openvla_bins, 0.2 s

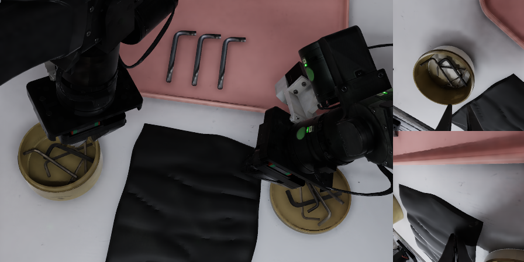R 68 44 741, -59 27 76, 78 41 47, 0. L -128 3 685, -18 48 86, 86 -34 37, 15. Camera 701, 3 -44 -90

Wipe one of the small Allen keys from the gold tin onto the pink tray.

128 128 128 128 128 128 0 123 136 125 139 106 88 46
